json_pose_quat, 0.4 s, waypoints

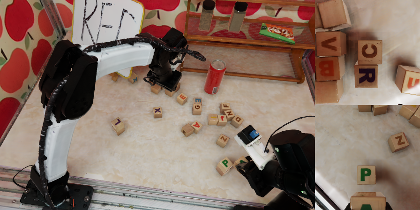R 111 -205 129, 44 38 -81, 67 -74 1, 30. L 403 22 76, 30 -16 -94, -47 -88 0, 45. Camera -118 -8 695, 57 7 -82, 12 -99 0
{"right": {"position": [0.111, -0.205, 0.129], "rotation": [0.105, -0.887, -0.342, -0.290], "gripper": 0.030}, "left": {"position": [0.403, 0.022, 0.076], "rotation": [0.041, 0.956, -0.238, 0.167], "gripper": 0.045}}

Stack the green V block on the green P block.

{"right": {"position": [0.113, -0.202, 0.126], "rotation": [0.111, -0.883, -0.345, -0.299], "gripper": 0.018}, "left": {"position": [0.403, 0.022, 0.075], "gripper": 0.046}}
